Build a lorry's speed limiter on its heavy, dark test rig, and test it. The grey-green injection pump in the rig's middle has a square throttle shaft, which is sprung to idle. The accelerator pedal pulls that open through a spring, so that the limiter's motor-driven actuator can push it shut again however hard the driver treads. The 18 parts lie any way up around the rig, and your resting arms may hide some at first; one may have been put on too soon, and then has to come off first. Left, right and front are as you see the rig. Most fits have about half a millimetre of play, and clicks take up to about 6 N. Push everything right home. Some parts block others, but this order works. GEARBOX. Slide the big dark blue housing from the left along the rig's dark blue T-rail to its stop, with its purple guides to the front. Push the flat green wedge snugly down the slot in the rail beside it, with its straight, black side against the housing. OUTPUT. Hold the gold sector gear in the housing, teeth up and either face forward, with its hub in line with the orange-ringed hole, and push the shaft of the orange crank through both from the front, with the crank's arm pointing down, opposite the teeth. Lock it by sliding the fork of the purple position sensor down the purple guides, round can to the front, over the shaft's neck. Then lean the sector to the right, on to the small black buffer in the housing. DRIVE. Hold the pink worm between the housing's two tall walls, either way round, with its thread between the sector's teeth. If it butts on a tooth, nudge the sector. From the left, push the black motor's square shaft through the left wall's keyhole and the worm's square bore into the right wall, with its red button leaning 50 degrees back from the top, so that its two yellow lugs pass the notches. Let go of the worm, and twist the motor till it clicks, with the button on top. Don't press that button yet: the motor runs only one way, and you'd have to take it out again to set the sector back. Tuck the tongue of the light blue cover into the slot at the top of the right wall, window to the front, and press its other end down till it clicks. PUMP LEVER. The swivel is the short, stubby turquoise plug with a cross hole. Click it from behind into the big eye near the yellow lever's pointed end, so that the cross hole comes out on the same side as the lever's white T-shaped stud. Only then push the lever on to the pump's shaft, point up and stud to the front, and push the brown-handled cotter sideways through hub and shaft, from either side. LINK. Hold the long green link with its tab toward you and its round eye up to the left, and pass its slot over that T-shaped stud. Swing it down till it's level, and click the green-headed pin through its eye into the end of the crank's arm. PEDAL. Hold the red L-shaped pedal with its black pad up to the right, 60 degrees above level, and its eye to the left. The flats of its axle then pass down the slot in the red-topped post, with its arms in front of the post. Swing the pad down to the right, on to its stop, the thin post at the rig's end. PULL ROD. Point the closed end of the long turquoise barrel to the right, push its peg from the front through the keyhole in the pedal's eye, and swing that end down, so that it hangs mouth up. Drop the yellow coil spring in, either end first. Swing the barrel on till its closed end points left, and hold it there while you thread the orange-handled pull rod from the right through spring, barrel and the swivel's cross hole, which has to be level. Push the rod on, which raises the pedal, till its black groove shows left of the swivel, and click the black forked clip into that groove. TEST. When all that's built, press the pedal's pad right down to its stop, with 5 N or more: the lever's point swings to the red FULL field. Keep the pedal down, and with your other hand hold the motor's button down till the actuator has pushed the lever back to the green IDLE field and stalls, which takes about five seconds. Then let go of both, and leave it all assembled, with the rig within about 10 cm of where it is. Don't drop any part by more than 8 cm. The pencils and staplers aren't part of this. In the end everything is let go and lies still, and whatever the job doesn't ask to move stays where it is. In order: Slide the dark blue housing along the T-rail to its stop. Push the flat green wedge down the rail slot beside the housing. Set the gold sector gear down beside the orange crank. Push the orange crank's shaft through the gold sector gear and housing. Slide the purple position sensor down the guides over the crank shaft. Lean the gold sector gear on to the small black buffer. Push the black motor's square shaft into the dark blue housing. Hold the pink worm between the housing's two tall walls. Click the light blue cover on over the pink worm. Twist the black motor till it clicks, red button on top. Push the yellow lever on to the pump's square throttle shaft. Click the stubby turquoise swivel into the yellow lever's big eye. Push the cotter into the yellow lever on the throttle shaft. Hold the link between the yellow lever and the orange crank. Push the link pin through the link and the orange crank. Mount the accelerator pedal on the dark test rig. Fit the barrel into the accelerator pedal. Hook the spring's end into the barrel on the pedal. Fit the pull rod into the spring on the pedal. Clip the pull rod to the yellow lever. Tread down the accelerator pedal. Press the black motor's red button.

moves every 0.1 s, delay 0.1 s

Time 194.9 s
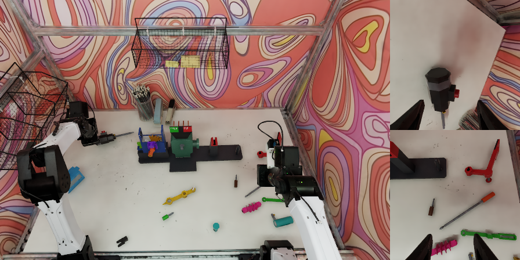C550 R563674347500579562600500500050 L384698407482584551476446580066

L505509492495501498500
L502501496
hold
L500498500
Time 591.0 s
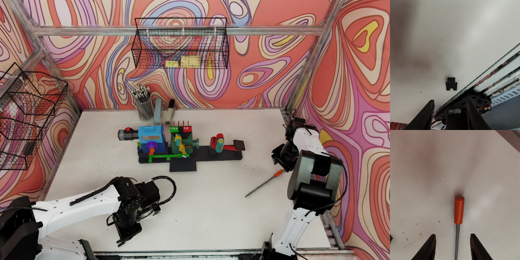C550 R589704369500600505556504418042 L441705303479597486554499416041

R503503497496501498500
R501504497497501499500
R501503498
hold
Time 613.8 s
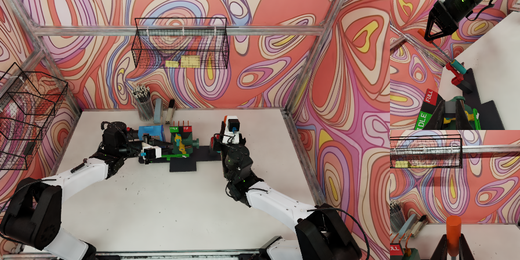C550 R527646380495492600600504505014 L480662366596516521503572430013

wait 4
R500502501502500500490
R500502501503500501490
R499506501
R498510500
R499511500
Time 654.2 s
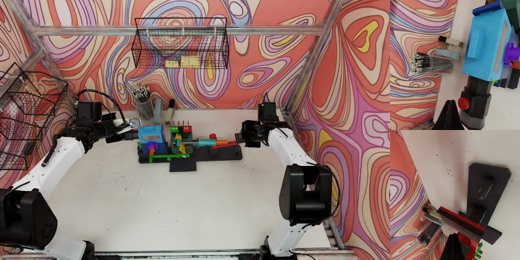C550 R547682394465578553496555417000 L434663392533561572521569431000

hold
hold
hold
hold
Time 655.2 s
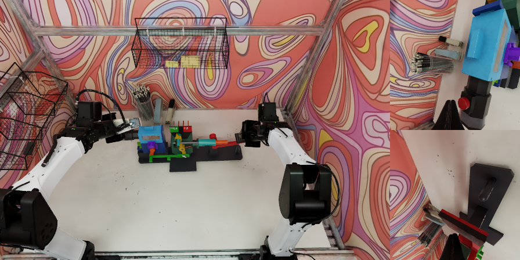C550 R547683395465577554496556417000 L434663392533561572521569431000

R501530501
R499530499500499499500
R498531496498499499500
R497530493497499499500
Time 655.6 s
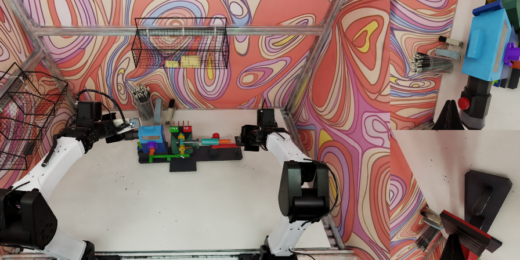C550 R547690396465577554495556417000 L434663392533561572521569431000

R498529490495499499500
R499527487494500499500
R500526485493500499500
R500525484492500498500
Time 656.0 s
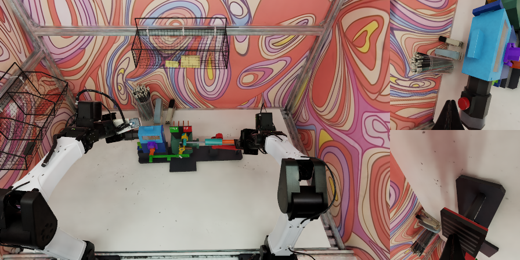C550 R547696395465578552495554416000 L434663392533561572521569431000

R501525484491500498500
R501528482490500498500
R501531480489500498500
R501533478488500498500
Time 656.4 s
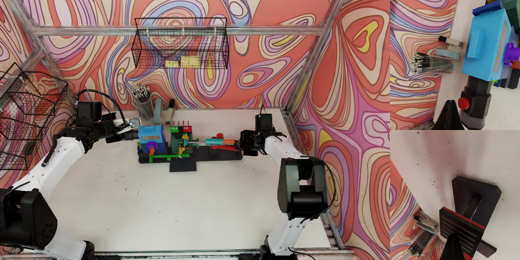C550 R547697394465579551495553415000 L434663392533561572521569431000

R501537475486500498500
R501539474485500498500
R501540474485500498500
R501540474485500498500
R501540474485500498500
R501540473485500498500
R500540474485500498500
R500540473485500498500
R501540474485500498500
R501540474485500498500
R501540474485500497500
R501540474485500497500 L500503499
R501540474485500497500 L500506499499500500500
R502540474485501497500 L500511498498500500500
R502540474485501497500 L500515498497500500500
R503540474485501497500 L500519497496500500500
R503540474485501497500 L500521497496500500500
R503540474485501497500 L501522497496500500500
R502540474485501497500 L502523497496500500500
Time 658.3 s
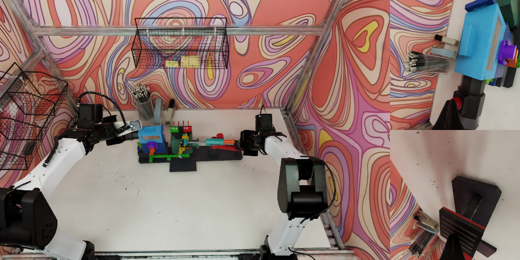C550 R547697394465578551495553415000 L434666391533564570521567429000

R502540474485501497500 L501523498496500500500
R503540474485501497500 L500528496494500500500
R503540474485501497500 L499531494492500501500
R503540474485501497500 L499534492490500501500
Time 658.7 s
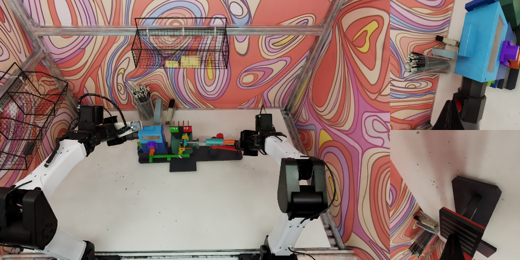C550 R547697394465578551495553415000 L434667392534562571521569431000

R502540474485501497500 L498534491490500501500
R503540474485501497500 L498533491490500501500
R502540474485501497500 L499534490489500501500
R503540474485501497500 L499533490489500501500
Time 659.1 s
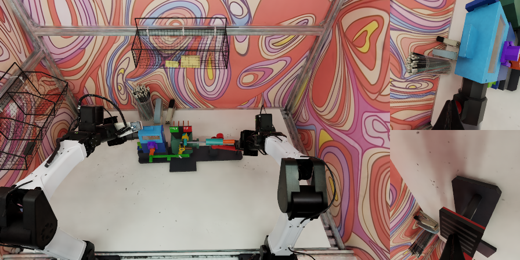C550 R547697394465578551495553415000 L434667392534561572521569431000

R503540474485501497500 L499532490489500501500
R503540474485501497500 L499530490490499501500
R502540474485501497500 L499528490490500501500
R502540474485501497500 L498527491490499501500
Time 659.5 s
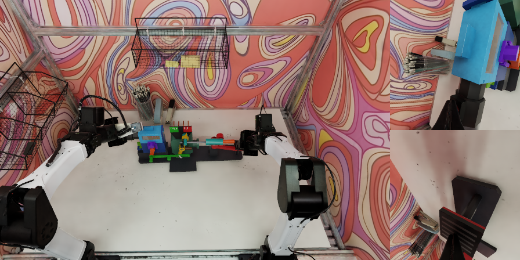C550 R547697394465578551495553415000 L434668392535561571521569431000

R503540474485501497500 L497526491490499502500
R503540474485501497500 L498526490490499502500
R503540474485501497500 L498526490490499502500
R502540474485501497500 L497526491490499502500
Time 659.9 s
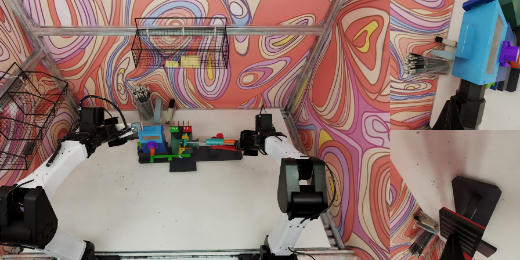C550 R547697394465578551495553415000 L434668392535561571521569431000

R503540474485501497500 L496526491490499502500
R503540474485501497500 L496526491490498502500
R503540474485501497500 L497526491490499502500
R502540474485501497500 L497526491490499502500
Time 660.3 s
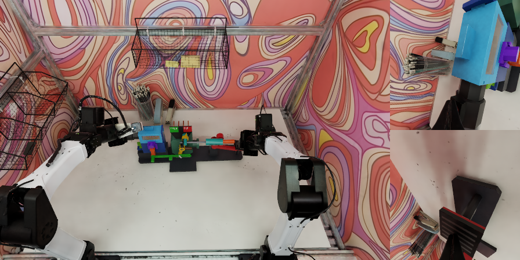C550 R547697394465578551495553415000 L435668393535561571521569431000

R502540474485501497500 L496526491490498502500
R503540474485501497500 L496526491490498502500
R503540474485501497500 L496526491490498502500
R503540474485501497500 L495526491490498502500
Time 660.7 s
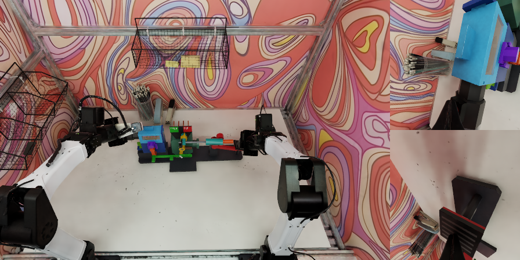C550 R547697394465578551495553415000 L435668393535561571521569431000

R502540474485501497500 L496526491490498502500
R503540474485501497500 L496526491490498502500
R503540474485501497500 L496526491490498502500
R503540474485501497500 L496526491490498502500
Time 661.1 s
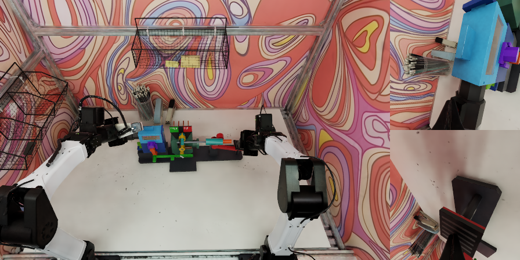C550 R547697394465578551495553415000 L435668393536561571521569431000

R502540474485501497500 L496526491490498502500
R502540474485501497500 L496526491490498502500
R503540474485501497500 L495526491490498502500
R503540474485501497500 L495526491490498502500
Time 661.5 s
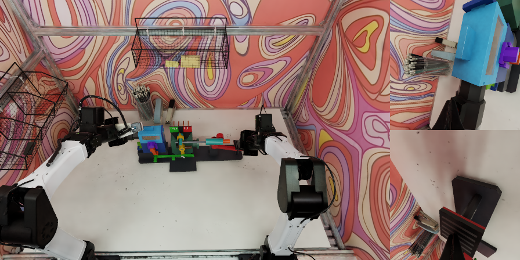C550 R547697394465578551495553415000 L435668393536561571521569431000

R503540474485501497500 L496526491490498502500
R502540474485501497500 L496526490490498502500
R503540474485501497500 L496526490490498502500
R503540474485501497500 L496526491490498502500
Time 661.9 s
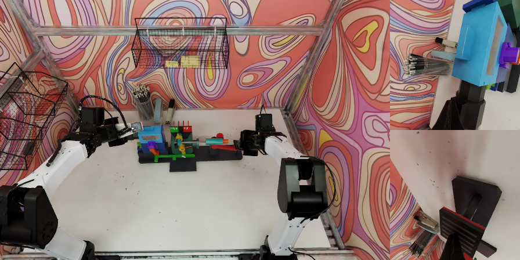C550 R547697394465578551495553415000 L435668393536560571521569431000

R503540474485501497500 L496526490490498502500
R502540473485501497500 L496526490490498502500
R502540473485501497500 L496526490490498502500
R503540474485501497500 L496526491490498502500
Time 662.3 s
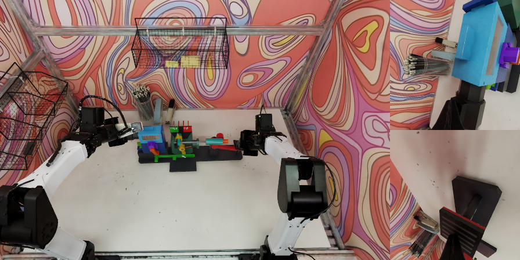C550 R547697394465578551495553415000 L435668393536560571521569431000

R503540474485501497500 L495526491490498502500
R503540474485501497500 L495526490490498502500
R503540473485501497500 L496526490490498502500
R503540474485501497500 L496526490490498502500
R503540474485501497500 L496526490490498502500
R502540473485501497500 L496526490490498502500
R502540473485501497500 L496526490490498502500
R502540474485501497500 L496526490490498502500
R503540474485501497500 L495526491490498502500
R503540474485501497500 L495526490490498502500
R503540474485501497500 L496526490490498502500
R503540474485501497500 L496526490490498502500
R502540473485501497500 L496526490490498502500
R502540473485501497500 L496526490490498502500
R503540473485501497500 L496526490490498502500
R503540474485501497500 L496526490490498502500
R503540474485501497500 L496526490490498502500
R502540473485501497500 L496526490490498502500
R502540473485501497500 L495526491490498502500
R503540473485501497500 L495526490490498502500
R503540474485501497500 L496526490490498502500
R503540474485501497500 L496526490490498502500
R503540473485501497500 L496526490490498502500
R503540473485501497500 L496526490490498502500
R502540473485501497500 L496526490490498502500
R502540473485501497500 L496526490490498502500
R502540473485501497500 L495526490490498502500
R503540474485501497500 L495526490490498502500
R503540474485501497500 L496526490490498502500
R503540473485501497500 L496526490490498502500
R503540473485501497500 L496526490490498502500
R503540473485501497500 L496526490490498502500
R502540473485501497500 L496526490490498502500
R502540474485501497500 L496526490490498502500
R503540473485501497500 L495526491490498502500
R503540474485501497500 L495526490490498502500
R503540473485501497500 L496526490490498502500
R502540473485501497500 L496526490490498502500
R503540473485501497500 L496526490490498502500
R503540473485501497500 L496526490490498502500
R503540474485501497500 L496526490490498502500
R502540473485501497500 L496526490490498502500
R502540473485501497500 L496526490490498502500
R503540473485501497500 L496526490490498502500
R503540474485501497500 L495526490490498502500
R503540473485501497500 L495526491490498502500
R502540473485501497500 L496526490490498502500
R503540474485501497500 L496526490490498502500
R503540474485501497500 L496526490490498502500
R503540473485501497500 L496526490490498502500
R502540473485501497500 L496526490490498502500
R502540473485501497500 L495526490490498502500
R503540473485501497500 L495526490490498502500
R503540474485501497500 L496526490490498502500
R503540474485501497500 L496526490490498502500
R503540473485501497500 L496526490490498502500
R503540473485501497500 L496526490490498502500
R502540474485501497500 L496526490490498502500
R502540473485501497500 L496526490490498502500
R502540473485501497500 L495526490490498502500
R503540474485501497500 L495526490490498502500
R503540474485501497500 L496526490490498502500
R503540473485501497500 L496526490490498502500
R503540474485501497500 L496526490490498502500
R503540473485501497500 L496526490490498502500
R503540473485501497500 L496526490490498502500
R502540473485501497500 L496526490490498502500
R502540473485501497500 L495526490490498502500
R503540474485501497500 L496526490490498502500
R503540474485501497500 L496526490490498502500
R503540473485501497500 L496526490490498502500
R502540473485501497500 L495526490490498502500
R502540473485501497500 L495526490490498502500
R503540473485501497500 L496526490490498502500
R503540473485501497500 L496526490490498502500
R503540473485501497500 L496526490490498502500
R502540473485501497500 L496526490490498502500
R503540473485501497500 L496526490490498502500
R503540473485501497500 L496526490490498502500
R503540473485501497500 L495526490490498502500
R502540473485501497500 L495526490490498502500
R502540473485501497500 L496526490490498502500
R503540473485501497500 L496526490490498502500
R503540474485501497500 L496526490490498502500
R503540474485501497500 L496526490490498502500
R502540473485501497500 L496526490490498502500
R503540473485501497500 L496526490490498502500
R503540473485501497500 L496526490490498502500
R503540473485501497500 L496526490490498502500
R502540473485501497500 L495526490490498502500
R502540473485501497500 L495526490490498502500
R503540474485501497500 L496526490490498502500
R503540474485501497500 L496526490490498502500
R503540473485501497500 L496526490490498502500
R502540473485501497500 L495526490490498502500
R503540473485501497500 L496526490490498502500
R503540473485501497500 L496526490490498502500
R503540473485501497500 L496526490490498502500
R502540473485501497500 L496526490490498502500
R502540473485501497500 L496526490490498502500
R503540473485501497500 L496526490490498502500
R503540473485501497500 L495526490490498502500
R503540473485501497500 L495526490490498502500
R502540473485501497500 L496526490490498502500
R503540473485501497500 L496526490490498502500
R503540473485501497500 L496526490490498502500
R503540473485501497500 L496526490490498502500
R502540473485501497500 L496526490490498502500
R502540473485501497500 L496526490490498502500
R503540473485501497500 L495526490490498502500
R503540474485501497500 L495526490490498502500
R503540473485501497500 L496526490490498502500
R502540473485501497500 L496526490490498502500
R503540473485501497500 L496526490490498502500
R503540473485501497500 L496526490490498502500
R503540473485501497500 L496526490490498502500
R502540473485501497500 L496526490490498502500
R502540473485501497500 L495526490490498502500
R503540473485501497500 L495526490490498502500
R503540474485501497500 L496526490490498502500
R503540473485501497500 L496526490490498502500
R502540473485501497500 L496526490490498502500
R502540473485501497500 L496526490490498502500
R503540473485501497500 L496526490490498502500
R503540474485501497500 L496526490490498502500
R503540473485501497500 L495526490490498502500
R503540473485501497500 L495526490490498502500
R503540473485501497500 L496526490490498502500
R502540473485501497500 L496526490490498502500
R502540473485501497500 L496526490490498502500
R502540473485501497500 L496526490490498502500
R503540474485501497500 L496520490490498502500
R503540474485501497500 L496513489490498502500
R503539475486501498500 L496502490491498502500
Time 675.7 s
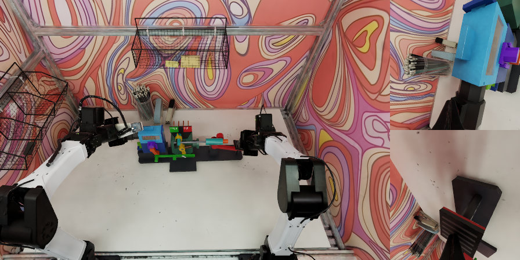C550 R547697394465578551495553415000 L435668393536560571521569431000

R502538476486500498500 L496490492493498502500
R501531480489500498500 L495478492496498501500
R499525484492499498500 L495470493500499501500
R499516489495499499500 L493465487
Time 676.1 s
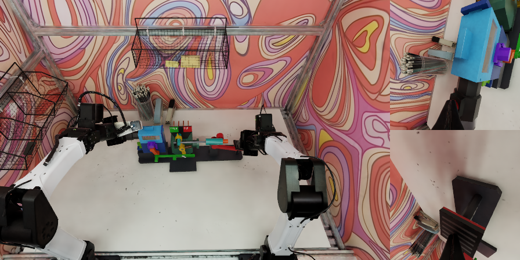C550 R547697394465578551495553415000 L435666391535565568521565427000

R499507494498499499500 L493453485507499500500
R500498494 L493444483512499500500
R500490494498499499500 L491439483515499500500
R499480493 L493448491515499500500
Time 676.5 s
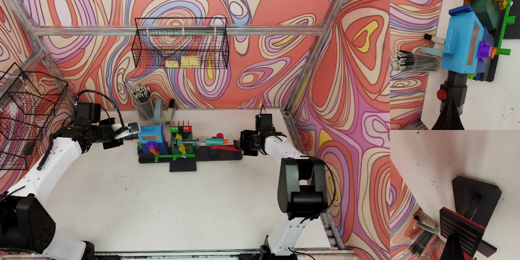C550 R547696394465579551495553415000 L434664383535570563520560422000

R497472491 L495460498513499500500
R496465490498499499500 L497469504511500500500
R496461489 L497472505510500500500
R499460489 L497471506511500500500
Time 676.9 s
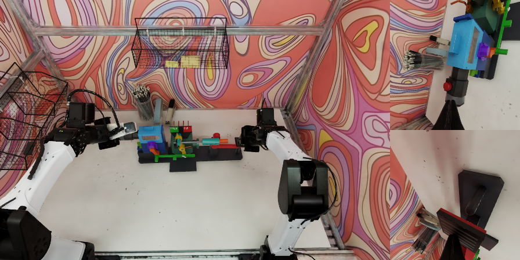C550 R547689395465579550495552415000 L433659381535568565521562424000

R500462487 L497470506511500500500
R507461486497499499500 L498471506511500500500
R513456488499498499500 L500473506510500499500
R517453494503498499500 L500481505507500499500
